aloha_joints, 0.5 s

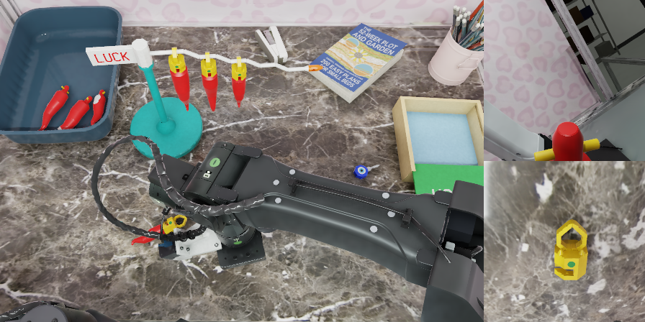R joints 63 112 92 -75 5 -38, 166 5 95, 1 -10 -99, 98 22 -1, 45. L joints -86 41 12 40 25 26, -49 11 268, -36 -92 17, -84 24 -49, 23. Camera -2 3 716, 46 1 -89, 1 -100 0
[-1.497, 0.724, 0.205, 0.704, 0.441, 0.462, 0.26, 1.098, 1.958, 1.605, -1.305, 0.082, -0.672, 0.51]

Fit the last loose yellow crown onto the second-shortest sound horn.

[-1.497, 0.724, 0.205, 0.704, 0.441, 0.462, 0.00, 1.120, 2.060, 1.677, -1.371, 0.159, -0.620, 0.52]
